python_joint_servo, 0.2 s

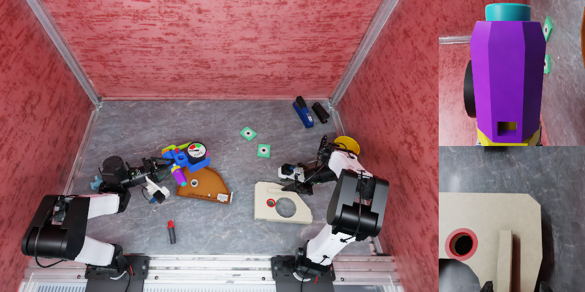R joints -17 101 60 -62 -44 -109, 270 -268 77, 4 70 -71, 100 -6 0, 29. L joints -4 89 22 55 60 101, 310 136 158, 43 -90 -11, -3 11 -99, 36. Camera -83 -38 924, 52 1 -85, 1 -100 -1
right.servo_j([-0.296, 1.766, 1.039, -1.077, -0.766, -1.905])
right.gripper.move(0.029)
left.servo_j([-0.063, 1.545, 0.385, 0.962, 1.039, 1.756])
left.gripper.move(0.036)

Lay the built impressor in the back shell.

right.servo_j([-0.142, 1.700, 1.140, -1.201, -0.682, -1.849])
right.gripper.move(0.030)
left.servo_j([-0.143, 1.622, 0.434, 0.945, 1.119, 1.785])
left.gripper.move(0.000)
